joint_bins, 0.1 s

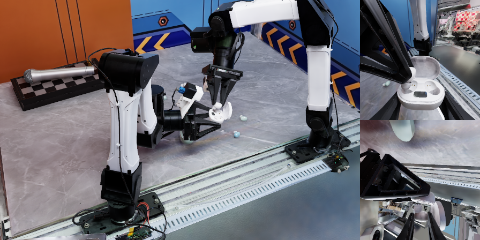R joints 40 103 84 -85 -44 46, 141 -33 163, -57 42 -70, -30 -90 -30, 19. L joints -41 104 19 79 67 6, 124 -10 117, -32 -95 -4, -95 32 -1, 57. Camera -623 446 790, 71 -34 -61, -42 -91 0

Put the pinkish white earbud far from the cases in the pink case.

128 129 126 130 127 128 40 128 128 128 128 128 128 128
